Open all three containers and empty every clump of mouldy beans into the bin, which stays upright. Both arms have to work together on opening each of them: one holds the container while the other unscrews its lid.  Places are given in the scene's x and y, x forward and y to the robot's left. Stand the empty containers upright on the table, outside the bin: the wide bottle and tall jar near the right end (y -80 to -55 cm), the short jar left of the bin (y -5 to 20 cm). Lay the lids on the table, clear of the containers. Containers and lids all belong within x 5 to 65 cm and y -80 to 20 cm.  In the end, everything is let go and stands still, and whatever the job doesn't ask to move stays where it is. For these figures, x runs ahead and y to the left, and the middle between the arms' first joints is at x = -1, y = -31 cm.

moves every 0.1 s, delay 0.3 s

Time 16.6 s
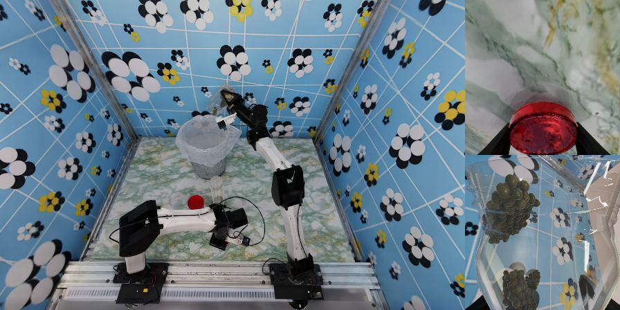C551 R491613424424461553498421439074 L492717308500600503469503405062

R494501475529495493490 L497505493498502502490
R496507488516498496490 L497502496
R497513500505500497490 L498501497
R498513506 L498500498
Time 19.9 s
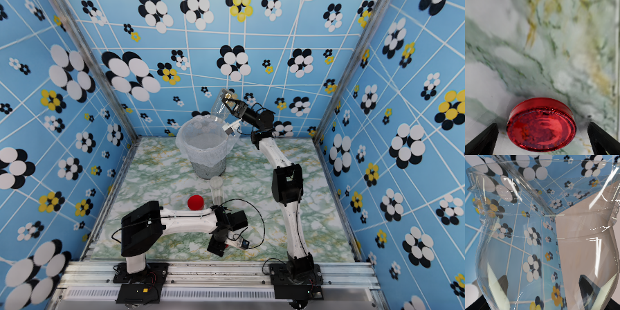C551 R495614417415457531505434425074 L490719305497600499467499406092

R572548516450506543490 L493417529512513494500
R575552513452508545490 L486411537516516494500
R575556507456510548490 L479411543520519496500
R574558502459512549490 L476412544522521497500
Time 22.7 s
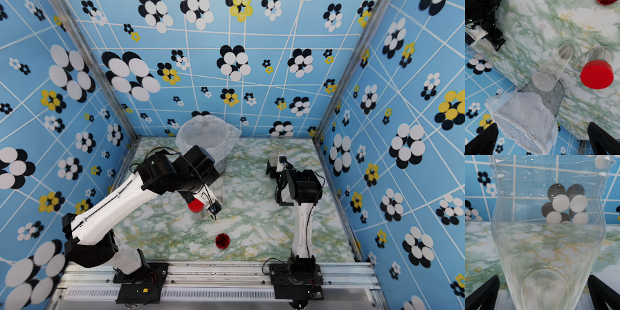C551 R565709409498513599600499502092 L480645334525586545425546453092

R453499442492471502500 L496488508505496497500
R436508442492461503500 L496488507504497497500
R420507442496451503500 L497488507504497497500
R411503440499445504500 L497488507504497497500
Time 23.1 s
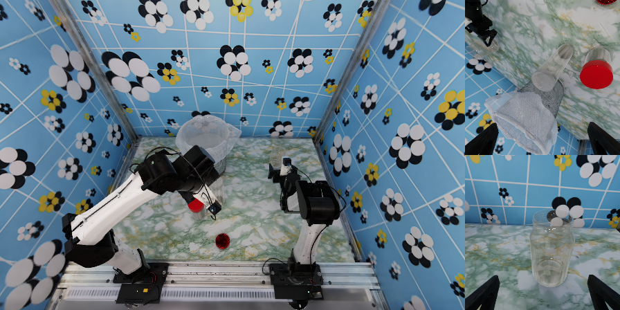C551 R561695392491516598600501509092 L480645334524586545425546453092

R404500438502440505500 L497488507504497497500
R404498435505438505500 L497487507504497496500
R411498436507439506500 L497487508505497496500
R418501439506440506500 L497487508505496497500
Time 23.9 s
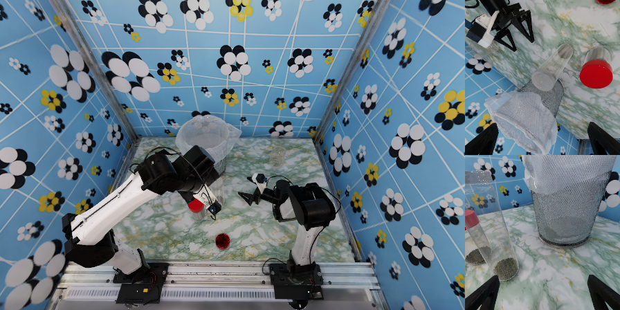C551 R512695361409511541541506591092 L480645334524586545425546453092

R497505486499492500500 L497487507504497496500
R500507491498496500500 L497487508505496497500
R500507494498498500500 L497487508505496497500
R500508495 L497487508505496496500
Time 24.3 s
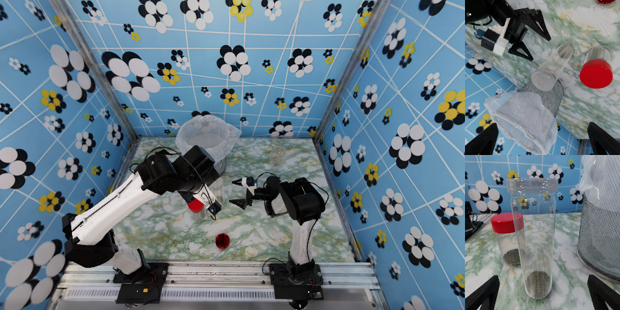C551 R501694353401505512512501599092 L480645334524586545425546453092

R500509496497499499500 L497487507504497496500
R500509496496499499500 L497487507504497496500
R500509496496499499500 L497488507504497496500
R500510496495499499500 L497487508505497496500
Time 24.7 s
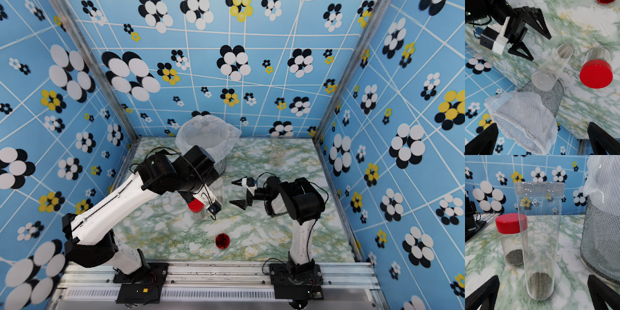C551 R500693352401504510510499600092 L480645334524586545425546453092

R500510496495500499500 L497487508505496497500
R500509496495500499500 L497487508505496497500
R500509497496500499500 L497487508504497496500
R500510497496500499500 L497487507504497496500
R500510497496500499500 L497487507504497496500
R500509497496500499500 L497487508505496497500
R500510497496500499500 L497487508505497496500
R500510497496500499500 L497487507505497496500
R500510497496500499500 L497488507504497496500
R500510497495500499500 L497488507504497496500
R500510497495500499500 L497487507504497496500
R500508497496500499500 L497487508505496496500
R500507497496500499500 L497487508505497496500
R500507497496500499500 L497487507505497496500
R500507497496500499500 L497487507504497496500
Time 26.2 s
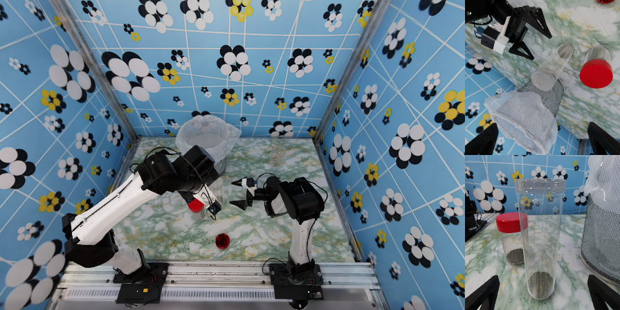C551 R500694352401504509509499600092 L480645334524586545425546453092

R487512498496496499500 L497487507504496496500
R473518499496493499500 L497487508505496496500
R462520500497490499500 L497487508505496496500
R459517500498490499500 L497487507504497496500
R467512500498492499500 L497488507504497496500
R474509500498494499500 L497487507504497496500
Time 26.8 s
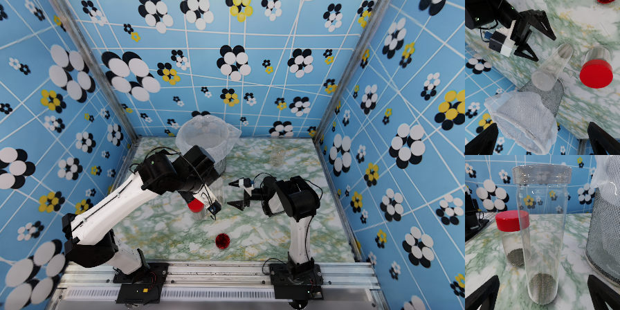C551 R496696352400505504504501600092 L480645334524586545425546453092

R483508500497497499500 L497487507505496496500
R488508500497498499500 L497487507505496496500
R494507500496499498460 L497487508505496496500
R496506501497500498460 L497488507504497496500
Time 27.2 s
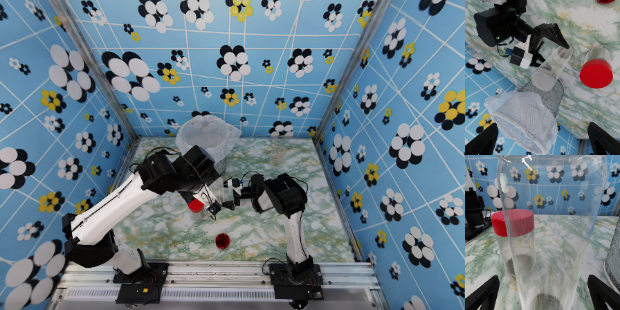C551 R485699352400504494494500600092 L480645334524586545425546453092

R498506501497501499463 L497488507504497496500
R498505500497501499480 L497488507504497496500
R498505500497501499481 L497487507505496496500
R498505500498500499481 L497487507505497497500
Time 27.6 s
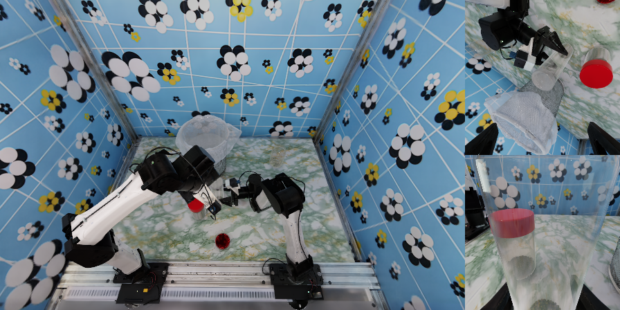C551 R483700352400504492492500600056 L480645334524586545425546453092

R498505500 L497487508505496496500
R498505500 L497488507504497496500
R498505500 L497492509502496497500
R498505500 L497497512501495498500
R499497501 L496503516499494499500
R500489501 L498510518496494500500
R501477505505504497490 L500517519494494501500
R502465509512508496490 L501521519493494501500
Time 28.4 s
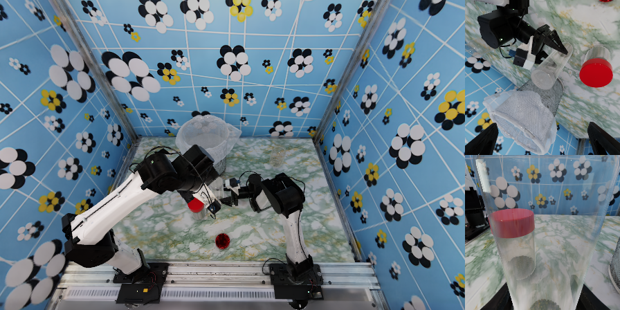C551 R483700352400504492492500600056 L479645335523586545425545451092

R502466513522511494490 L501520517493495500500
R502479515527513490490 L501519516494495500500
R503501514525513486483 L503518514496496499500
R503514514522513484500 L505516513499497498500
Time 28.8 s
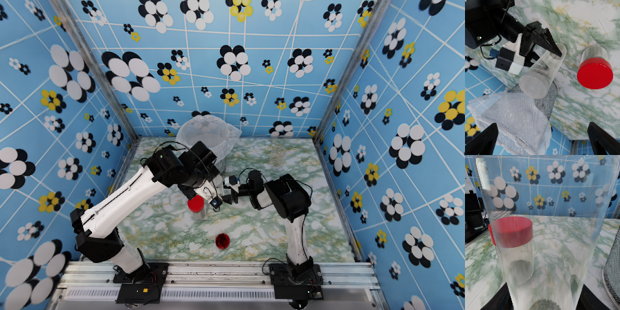C551 R483692353400506495495494600055 L478651340518590540426539445092

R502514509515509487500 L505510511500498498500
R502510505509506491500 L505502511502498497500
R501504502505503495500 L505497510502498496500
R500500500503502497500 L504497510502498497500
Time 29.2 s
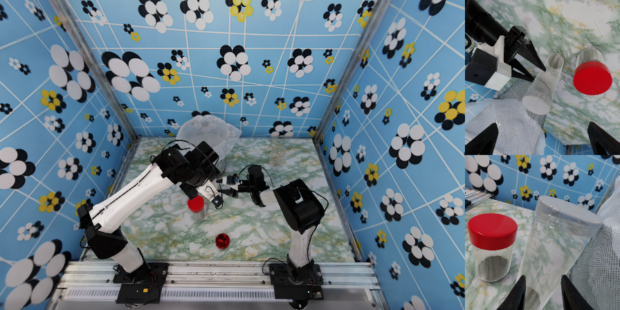C551 R484689357402516509504469595037 L478657342515592535427534441092

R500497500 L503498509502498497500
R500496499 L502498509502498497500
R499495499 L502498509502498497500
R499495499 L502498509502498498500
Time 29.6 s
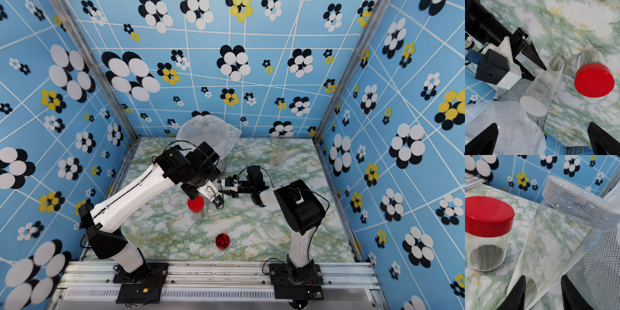C551 R484692358403521513505464593037 L478658342516592535427535441092

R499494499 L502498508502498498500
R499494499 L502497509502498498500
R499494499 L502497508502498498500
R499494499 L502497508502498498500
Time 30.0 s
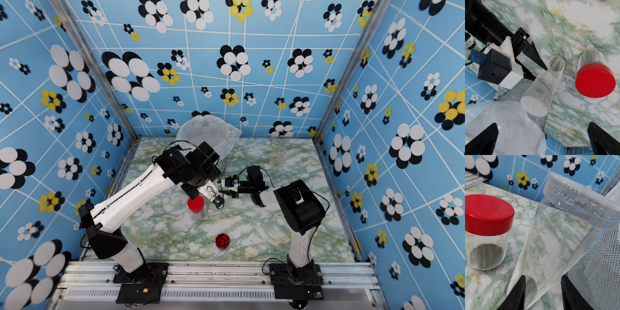C551 R484692358403521513505464593037 L479658342516592535427535441092

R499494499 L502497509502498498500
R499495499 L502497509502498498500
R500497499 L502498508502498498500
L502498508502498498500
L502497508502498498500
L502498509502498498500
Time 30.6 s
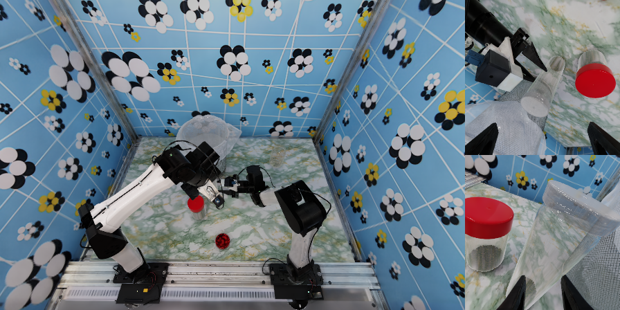C551 R484690358403521514505463593037 L479658342516592535427535441092

L502498509502498498500
L502497508502498498500
L502497508502498498500
L501497509502498498500
L502497509502498498500
L502497508502498498500
L502498508502498498500
R506504500491499505540 L500486504502498494500
R512508500483498509540 L498474499503499490500
R518511500476496512537 L496462493504500486500
R522516501471495514517 L494449489505501483500
R521514499472494513509 L493446488506501482500
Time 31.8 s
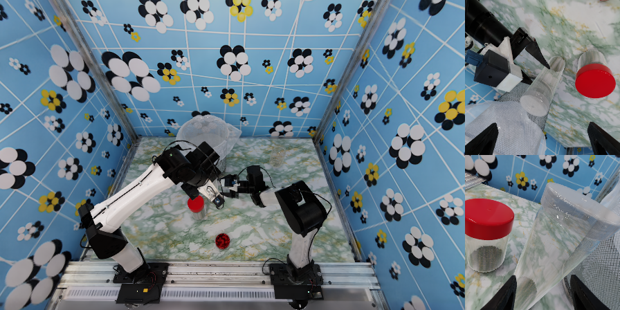C551 R484690358403520514506465594066 L479658342516592535427535441092

R518509497475493512500 L493450489505501483500
R512502496484494509500 L495468493503500489500
R507499496491495506500 L497480498502500493500
R504500497495496503500 L499488502502499495500
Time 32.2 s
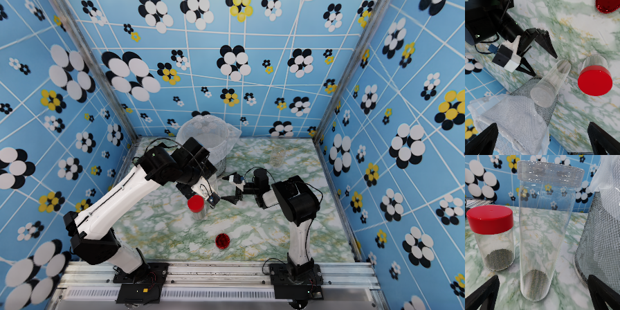C551 R490695359401511509508491599092 L478647338529588537431546444092

R504503498497497501500 L499489503502499496500
R504506500497499500500 L499489504502498496500
R504507501 L498489504502498496500
R504507502 L499489504503498496500
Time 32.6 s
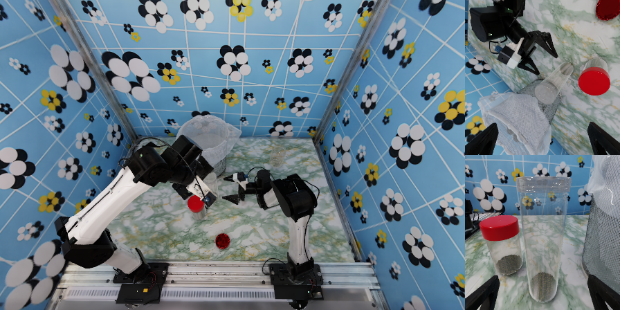C551 R491694358400505504504500600092 L477643336533587536432549445092

R504507501 L499489505503498496500
R504507502 L499489505503498496500
R504507502 L499489505503498496500
R504507502 L499489505503498496500
R504507502 L499489505503498496500
R504507502 L499489504503498496500
R503507501 L500489503503499496500
R502505501 L501491502502499497500
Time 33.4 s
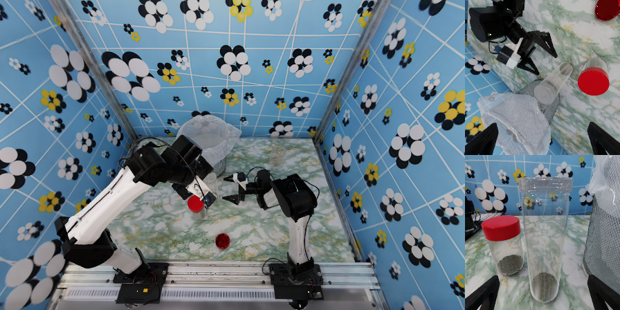C551 R492694357400505503503500600092 L477643336533587536433549444092

R501503500 L501492502502499497500
L501494502502499497500
L501496501
L501496501
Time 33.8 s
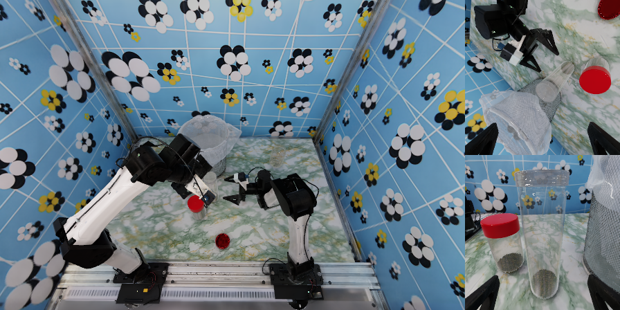C551 R492695358400506504504502600092 L476642337534586537434550445092

L501497501
L501498501
L501498501
L501498501
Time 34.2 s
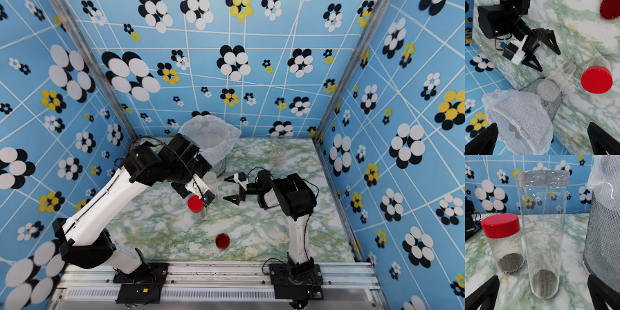C551 R492695358400506503503502600092 L476641337535586538434551445092

L501498501
L501498501
R487503502500497501500 L501498501
R474507503500494501500 L501498501
R464508504500492501500 L501498501
R457505500501490501500 L501498501
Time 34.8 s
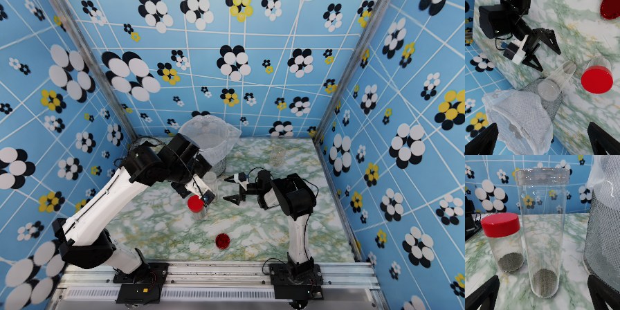C551 R492695358400505503503503600092 L476641337535586538434551445092

R463502498501492501500
R469501498500493501500
R479502498498496500500
R484501498498497500500
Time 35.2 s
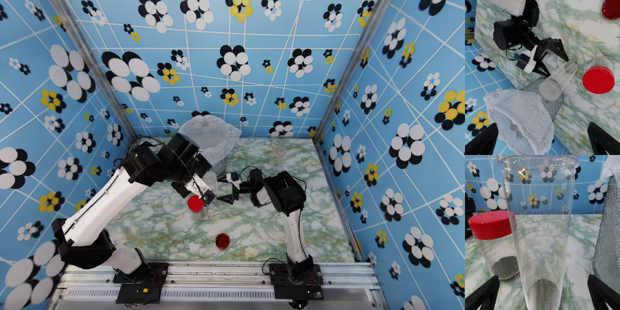C551 R483699359400504495495502600092 L477640337536585539435552445092

R490500498499498499460
R492499499499499499460
R494499500499499499463
R494499500500499500481
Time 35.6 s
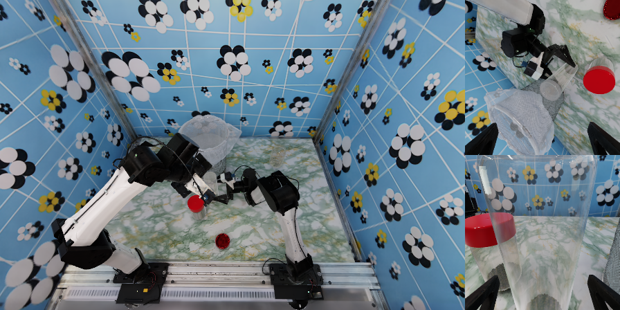C551 R477699359401504490490502600083 L477640337536585539435553445092

R494499499500499500482
R494499499500499500482
R494499499
R494499499
